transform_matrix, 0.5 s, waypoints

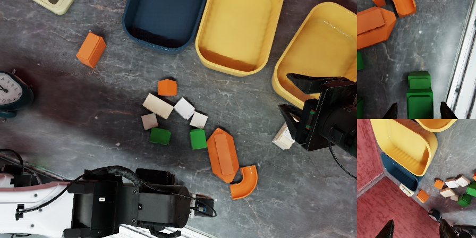R 337 -115 226, 39 59 -71, -76 -23 -61, 49. L 99 8 75, 12 -38 -92, -96 -27 -1, 49. Camera 154 22 743, 14 4 -99, 36 -93 2
right matrix: 0.521 -0.761 0.388 0.337 -0.776 -0.232 0.587 -0.115 -0.357 -0.606 -0.711 0.226; gripper: 0.049
left matrix: 0.240 -0.964 0.118 0.099 -0.885 -0.267 -0.382 0.008 0.399 -0.013 -0.917 0.075; gripper: 0.049

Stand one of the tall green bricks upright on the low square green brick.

right matrix: 0.522 -0.760 0.388 0.337 -0.775 -0.232 0.588 -0.115 -0.357 -0.608 -0.709 0.226; gripper: 0.050
left matrix: 0.683 -0.712 0.161 0.139 -0.639 -0.690 -0.342 0.034 0.354 0.131 -0.926 0.115; gripper: 0.051
